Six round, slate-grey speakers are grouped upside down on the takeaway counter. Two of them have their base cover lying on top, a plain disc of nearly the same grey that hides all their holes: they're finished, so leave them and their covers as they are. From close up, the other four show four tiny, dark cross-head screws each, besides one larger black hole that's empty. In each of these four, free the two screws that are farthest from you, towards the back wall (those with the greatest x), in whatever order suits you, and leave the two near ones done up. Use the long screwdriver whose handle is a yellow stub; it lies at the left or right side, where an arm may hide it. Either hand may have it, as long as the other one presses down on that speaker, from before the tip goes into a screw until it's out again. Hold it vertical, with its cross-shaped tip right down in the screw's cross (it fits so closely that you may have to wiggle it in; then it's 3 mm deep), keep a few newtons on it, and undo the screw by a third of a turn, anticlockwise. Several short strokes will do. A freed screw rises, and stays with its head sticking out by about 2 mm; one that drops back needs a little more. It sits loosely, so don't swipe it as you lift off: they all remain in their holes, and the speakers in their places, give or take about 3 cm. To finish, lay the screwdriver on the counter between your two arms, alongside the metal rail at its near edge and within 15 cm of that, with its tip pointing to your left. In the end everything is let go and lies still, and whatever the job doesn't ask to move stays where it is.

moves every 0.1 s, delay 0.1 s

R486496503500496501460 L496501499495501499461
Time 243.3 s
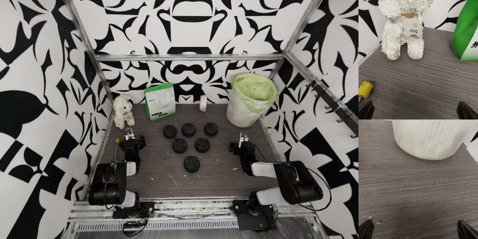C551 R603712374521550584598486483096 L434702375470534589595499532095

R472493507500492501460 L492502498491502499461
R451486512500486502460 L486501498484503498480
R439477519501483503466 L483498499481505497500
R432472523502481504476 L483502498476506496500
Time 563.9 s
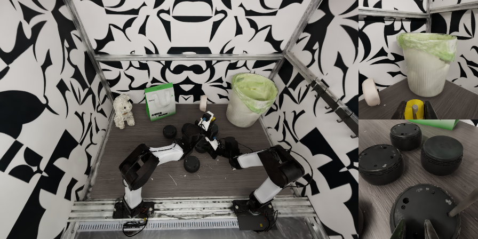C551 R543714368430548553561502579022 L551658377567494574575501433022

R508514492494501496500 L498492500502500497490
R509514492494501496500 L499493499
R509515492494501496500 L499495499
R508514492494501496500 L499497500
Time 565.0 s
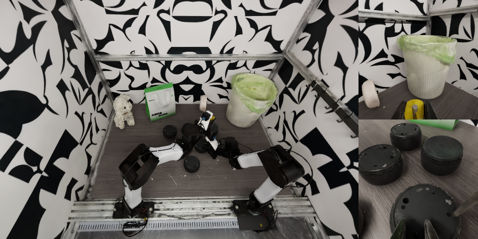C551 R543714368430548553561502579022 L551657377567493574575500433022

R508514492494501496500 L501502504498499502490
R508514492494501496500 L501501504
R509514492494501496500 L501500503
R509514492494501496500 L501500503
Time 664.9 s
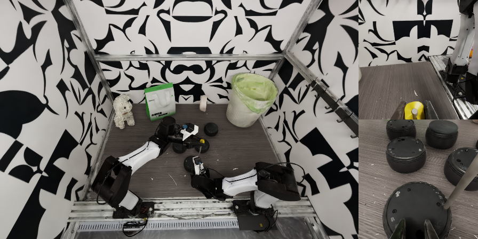C551 R526714336471548582594499534022 L534658340599508487487502401022

R510516494496497491500 L499504502500497503490
R510516494496497491500 L499504503500497503490
R510516494496497491500 L499504503499497503490
R511516494496497491500 L499503504499497503490
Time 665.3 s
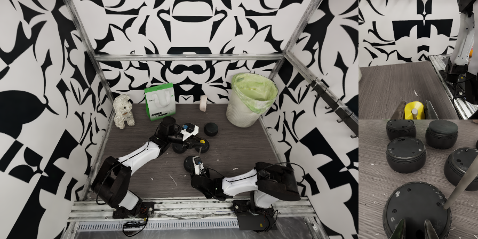C551 R526714336471548582594499534022 L534658339599509487487503401022

R510516494496497491500 L499503504499497502490
R510516494496497491500 L499503503
R511516494496497491500 L499503502
R511516495496497491500 L500503501
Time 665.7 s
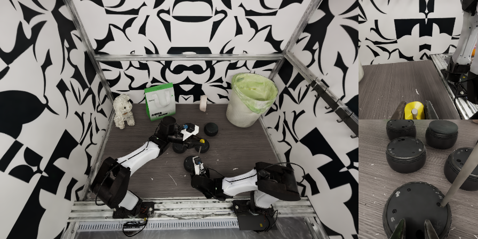C551 R526714336471548582594499534022 L534658340599510489489503401022

R511516495496497491500 L500503500
R510516494496497491500 L500503500
R510516494496497491500 L500503500
R510516494496497492500 L500503500
R510516494496497491500 L500503500
R510516494496497491500 L500503501
R510516494496497491500 L500503500
R510516494496497491500 L500503500
R510516494496497491500 L500503500
R511516494496497491500 L500503500
R511516495496497491500 L500503500
R511516495496497491500 L502501503499500501490
R510516494496497491500 L505499506498500502490
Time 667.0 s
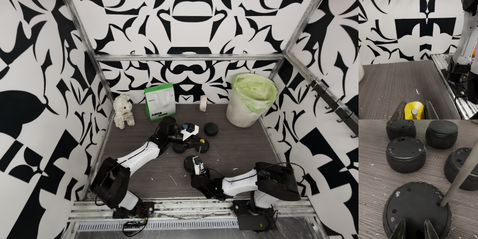C551 R526714336471548582594499534022 L533658340599510489489502401022

R510516494496497491500 L509499509496500504490
R510516494496497491500 L511500511495500505490
R510516494496497491500 L509500508497501505490
R510516494496497491500 L506500507498501504490
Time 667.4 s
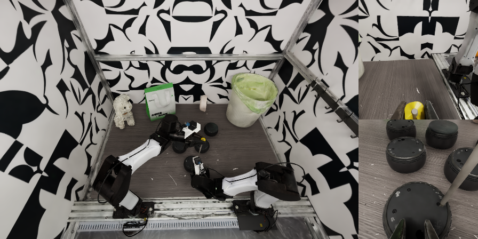C551 R526714336471548582594499534022 L536658343599513490490498400022

R510516494496497491500 L504500507498501503490
R511516494496497491500 L503498508
R511516495496497491500 L503498507499502502490
R510516494496497491500 L502498504
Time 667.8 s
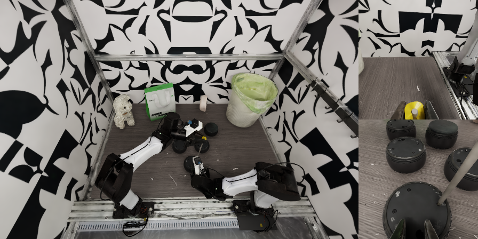C551 R526714336471548582594499534022 L536659345598517491492494400022

R510516494496497491500 L501495503
R510516494496497491500 L500495501
R511516495496497491500 L500495501
R510516494496497491500 L499495501
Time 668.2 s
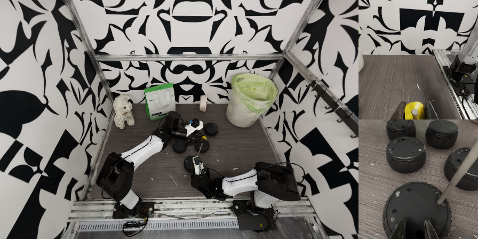C551 R526714336471548582594499534022 L537659345598518491492494401022

R510516494496497491500 L499495501
R510516494496497491500 L499495501
R510516495496497491500 L498495500
R510516494496497491500 L498495500
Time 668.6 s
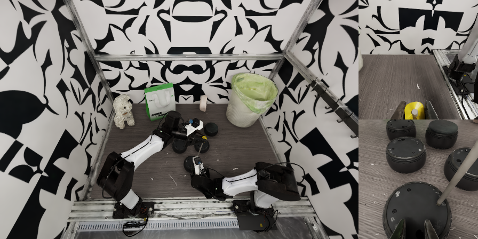C551 R526714336471548582594499534022 L537659345598518490491494401022

R510516494496497491500 L499495500
R510516494496497491500 L499495500
R511516495496497491500 L500495500
R510516494496497491500 L500496500
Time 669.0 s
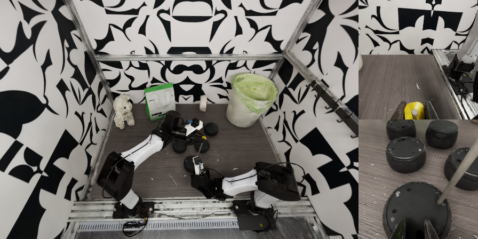C551 R526714336471548582594499534022 L536659345598518489490494401022

R510516494496497491500 L500496500
R510516494496497491500 L500496500
R510516494496497491500 L500496500
R510516494496497491500 L501496500
R510516494496497491500 L501496500
R511516495496497491500 L501496500
R511516495496497491500 L501497500
R510516494496497491500 L501497499
R510516494496497491500 L500497499
R510516494496497491500 L500497499
R510516494496497491500 L500498499
R510516494496497491500 L500498499
R510516494496497491500 L501498499
R510516494496497491500 L500498500
R510516494496497491500 L500498499
R511516495496497491500 L500498499
R511516495496497491500
R510516494496497491500
R510516494496497491500
R510516494496497491500
R510516494496497492500 L498500498501500499490
R510516494496497491500 L495501497501500498490
R510516494496497491500 L493501495502500497490
R510516494496497492500 L491502493503500497490
R510516494496497492500 L490503493502499497490
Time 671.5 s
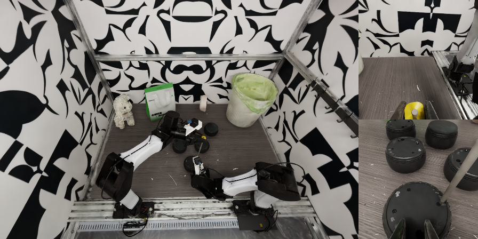C551 R526714336471548583594499534022 L535658345598515489490497401022

R510516494496497492500 L490505493501499497490
R510516494496497492500 L491506493500500497490
R510516494496497492500 L491506493500500498490
R510516494496497492500 L492506493499500498490
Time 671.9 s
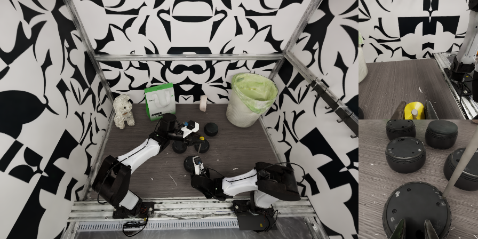C551 R526714336471548583594499534022 L533657343599511491490503401022

R510516494496497492500 L492506493
R510516494496497492500 L494506494498501499490
R510516494496497492500 L496506497497500500490
R510516495496497492500 L497508497496500501490
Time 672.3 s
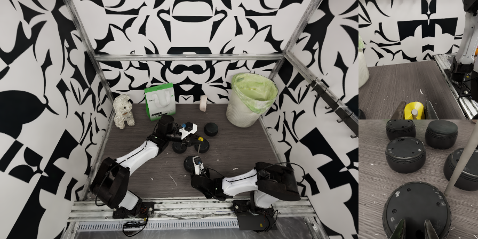C551 R526714336471548583594499534022 L532656342599508491490507401022

R510516495496497492500 L497509497495500502490
R510516494496497492500 L497510497495500502490
R510516494496497492500 L497510497495500503490
R510516494496497492500 L497509498495500502490
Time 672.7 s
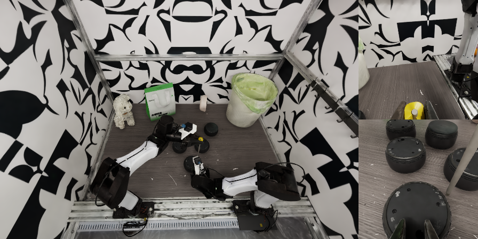C551 R526714336471548583594499534022 L532657341599508490490506401022

R510516494496497492500 L498506499496500502490
R510516494496497492500 L499505499497500502490
R510516494496497492500 L500503499
R510516494496497492500 L500502500
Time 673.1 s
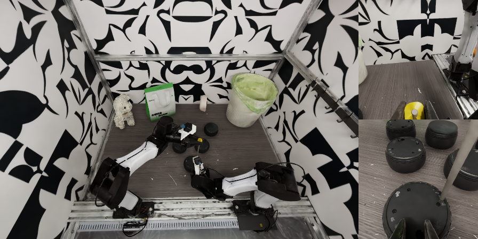C551 R526714336471548583594499534022 L531658341599509490490504401022

R510516494496497492500
R510516494496497492500
R510516494496497492500
R510516494496497492500
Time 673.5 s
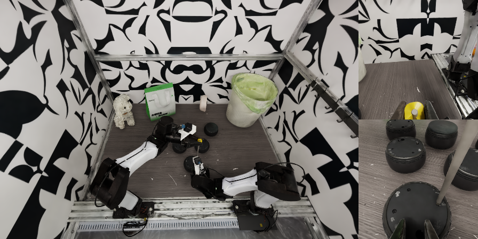C551 R526714336471548583594499534022 L531658341599509490490502401022

R510516494496497492500 L498501499501500499490
R510516494496497492500 L496501497
R510516494496497492500 L493501494503500497490
R510516494496497492500 L491502493504500496490
R510516494496497492500 L492501493504500496490
R510516494496497492500 L493501495503499496490
R510516494496497492500 L493502496502499496490
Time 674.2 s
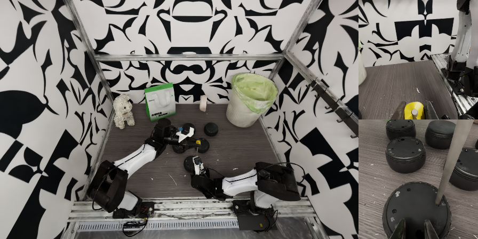C551 R526714336471548583594499534022 L529659338599507490489507401022

R510516494496497492500 L494501496502499496490
R510516494496497492500 L496501498501499497490
R510516494496497492500 L498501500
R510516494496497492500 L500501500
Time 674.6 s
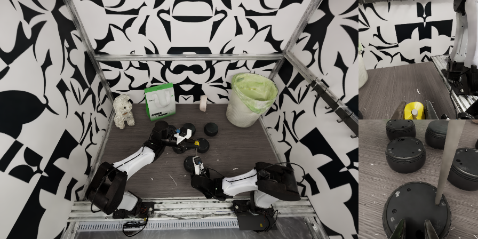C551 R526714336471548583594499534022 L527659337599504490490509401022

R510516494496497492500 L502501499
R510516494496497492500 L502501499
R510516494496497492500 L502501500
R510516494496497492500 L502501501
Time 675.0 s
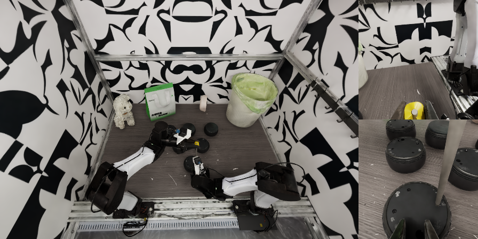C551 R526714336471548583594499534022 L527659337599504490490509401022

R510516494496497492500 L502501501
R510516494496497492500 L502500501
R510516494496497492500 L502500501
R510516494496497492500 L502500501
R510516494496497492500 L502501501
R510516495496497492500 L501501501
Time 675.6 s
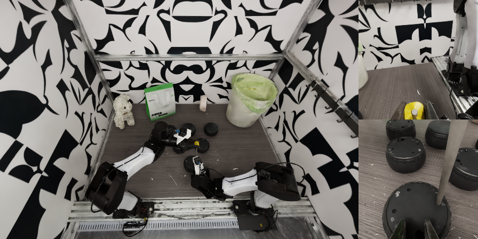C551 R526714336471548583594499534022 L527659337599503490490509401022

R510516495496497492500
R510516494496497492500
R510516494496497492500
R510516494496497492500
R510516494496497492500
R510516494496497492500 L501502503499501502490
R510516494496497492500 L500502505498500503490
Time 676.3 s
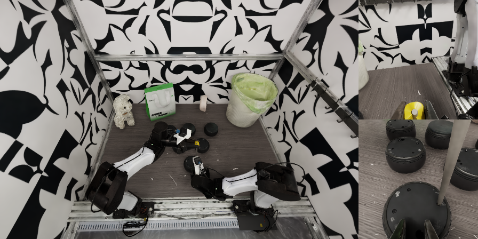C551 R526714336471548583594499534022 L527659337600503491490509401022

R510516494496497492500 L503501506497500504490
R510516494496497492500 L506501506496501505490
R510516494496497492500 L507501507496500505490
R510516494496497492500 L507501507496500505490
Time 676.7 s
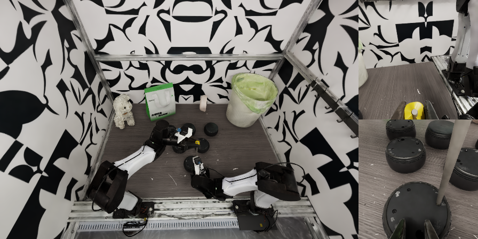C551 R526714336471548583594499534022 L529659339599506490490506401022

R510516494496497492500 L507501507496500505490
R510516494496497492500 L507499507496500505490
R510516494496497492500 L506499506496500505490
R510516494496497492500 L505499504497501504490
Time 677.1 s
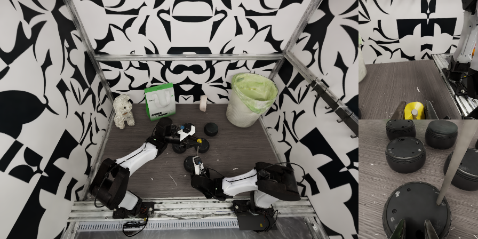C551 R526714336471548583594499534022 L531659341599509491490502400022

R510516494496497492500 L503499503498501503490
R510516494496497492500 L502498502
R510516494496497492500 L501498501
R510516494496497492500
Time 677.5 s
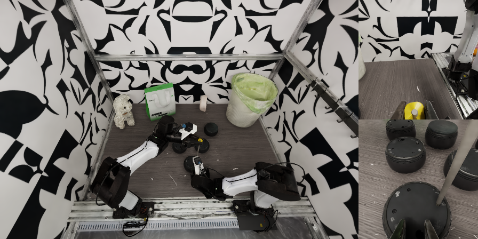C551 R526714336471548583594499534022 L532659342599511490490501401022

R510516494496497492500
R510516494496497492500
R510516494496497492500
R510516494496497492500
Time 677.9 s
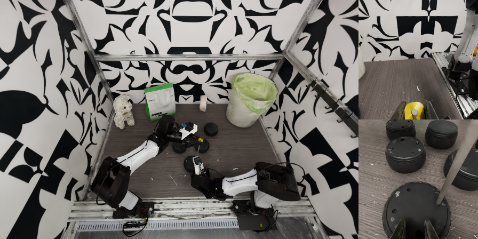C551 R526714336471548583594499534022 L532659342599512490490500401022

R510516494496497492500
R510516494496497492500
R510516494496497492500
R510516495496497492500
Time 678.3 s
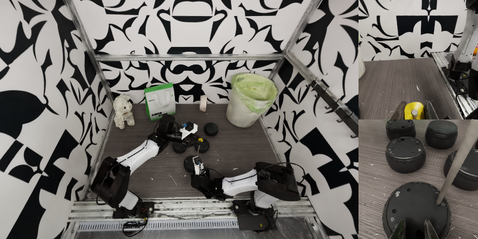C551 R526714336471548583594499534022 L532659342599512490490500401022

R510516494496497492500 L502504500500499501490
R510516494496497492500 L505509502500498502490
R510516494496497492500 L505513504499490504490
R510516494496497492500 L504515506498483505490
R510516494496497492500 L502516506497475505490
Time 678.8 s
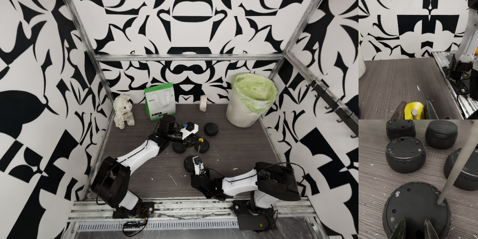C551 R526714336471548583594499534022 L533659342599513492492500400022

R510516494496497492500 L499518506497471504490
R510516494496497492500 L496519509496469504490
R510516494496497492500 L495521512495468505490
R510516494496497492500 L494522513495467505490
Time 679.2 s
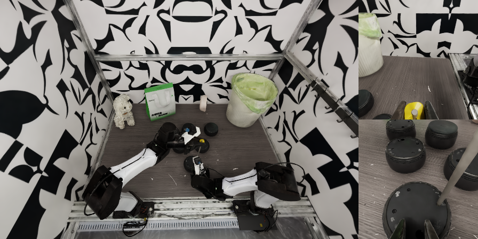C551 R526714336471548583594499534022 L534659341597515518518502402022

R510516494496497492500 L492523512495466505490
R510516494496497492500 L490523512495466505490
R510516494496497492500 L488524513495466505490
R510516494496497492500 L486523513495466505490
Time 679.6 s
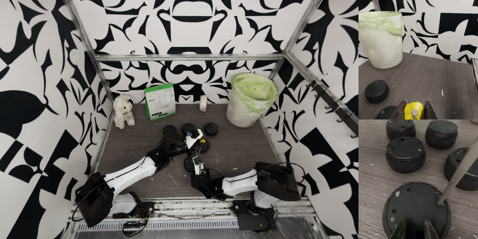C551 R526714336471548583594499534022 L535659342589515544544504410022

R510516494496497492500 L485523512495466505490
R510516494496497492500 L484522510496466504490
R510516494496497492500 L483521510497465504490
R510516494496497492500 L482521509497466503490
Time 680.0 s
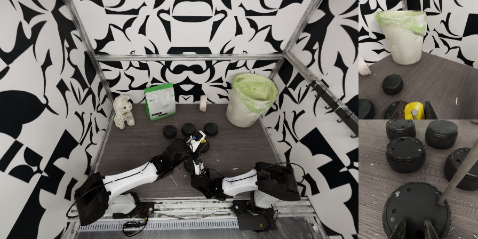C551 R526714336471548583594499534022 L535659342573515566567505426022

R510516494496497492500 L482520509497466503490
R510516494496497492500 L484519508497467503490
R510516495496497492500 L486519507497468503490
R510516495496497492500 L490518504497474503490
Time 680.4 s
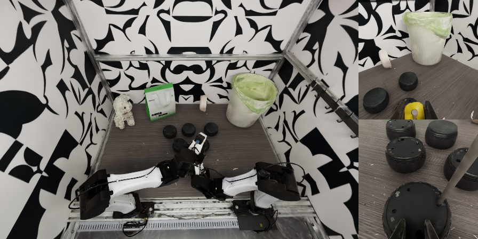C551 R526714336471548583594499534022 L534658343552514584585504447022

R510516494496497492500 L493518502497480504490
R510516494496497492500 L494514501498487502490
R510516494496497492500 L494510501498491501490
R510516494496497492500 L494507501499495499490
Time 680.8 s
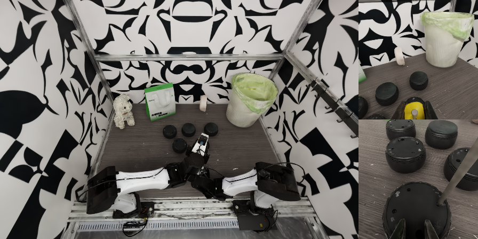C551 R526714336471548583594499534022 L534658343540514591591504460022

R510516494496497492500 L496504500499496499490
R510516494496497492500 L496458500502497491490
R510516494496497492500 L495412500505496482490
R510516494496497492500 L496442500503497488490
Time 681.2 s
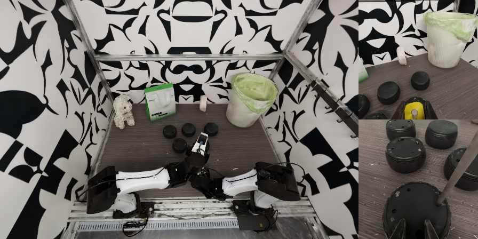C551 R526714336471548583594499534022 L535652344538513591592501461022

R510516494496497492500 L493492498500498497490
R510516494496497492500 L491529498498498506490
R510516494496497492500 L496535499497498508490
R510516494496497492500 L498516500499498503490
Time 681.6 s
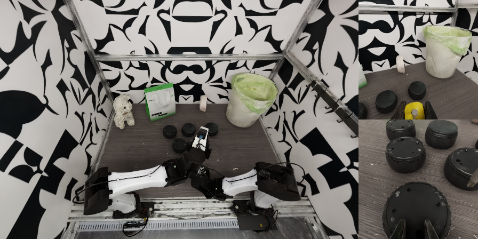C551 R526714336471548583594499534022 L534649344538512592592500461022

R510516494496497492500 L497503500
R510516494496497492500 L497501500
R510516494496497492500 L497501500
R510516494496497492500 L499501498501506498490
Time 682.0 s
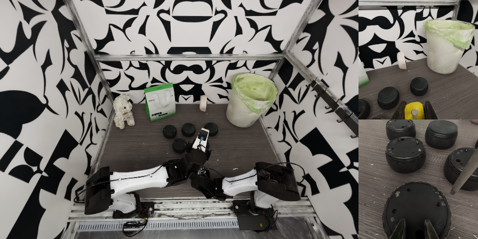C551 R526714336471548583594499534022 L534649344538512592592501462022

R510516494496497492500 L501499496501515499490
R510516494496497492500 L498498494501524499490
R510516494496497492500 L494491494502530499490
R510516494496497492500 L491492493503533499490
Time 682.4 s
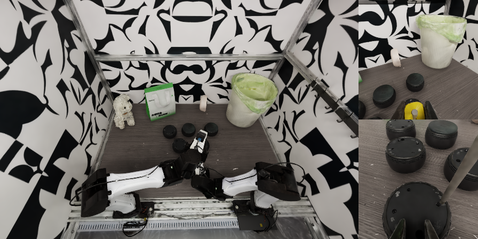C551 R526714336471548583594499534022 L531652343550514585586500449022

R510516494496497492500 L493495490504535500490
R510516494496497492500 L494501488504536502490
R510516494496497492500 L494503487504536502490
R510516494496497492500 L493509490503528502490
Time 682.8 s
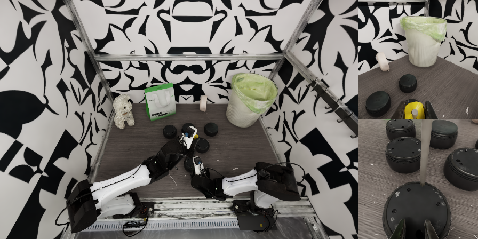C551 R526714336471548583594499534022 L524653346570513570570500429022

R510516494496497492500 L492515492503521502490
R510516494496497492500 L498511490502515501490
R510516494496497492500 L501500491504511499490
R510516494496497492500 L503493492504508499490
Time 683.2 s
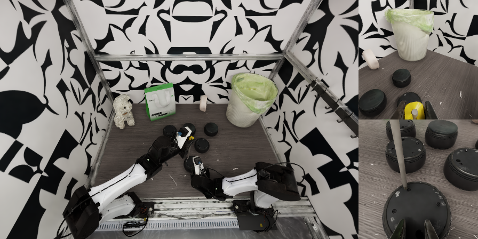C551 R526714336471548583594499534022 L522658345579516559560501420022

R510516495496497492500 L502493494504506499490
R510516495496497492500 L501493496504504499490
R510516494496497492500 L500493498504503499490
R509516494496497492500 L499494498503502499490
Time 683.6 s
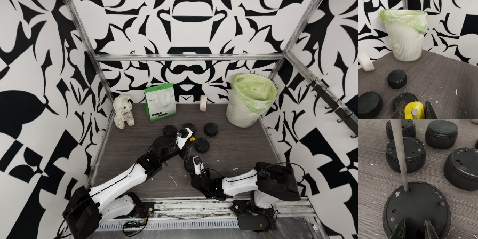C551 R526714336471548583594499534022 L523658344581516557557501418022

R510516494496497492500 L499494499503501498490
R510516494496497492500 L499494499
R510516494496497492500 L500496500
R510516494496497492500 L500497501
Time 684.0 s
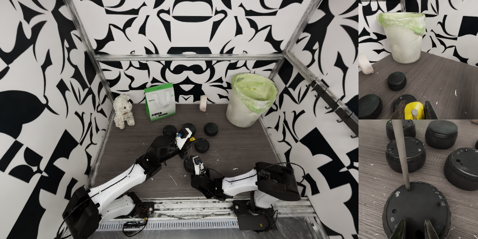C551 R526714336471548583594499534022 L522657343582513556556503417022

R510516494496497492500
R510516494496497492500
R510516494496497492500
R510516494496497492500
R510516494496497492500 L499504502
R510516494496497492500 L499507504499499501490
R510516494496497492500 L499507503
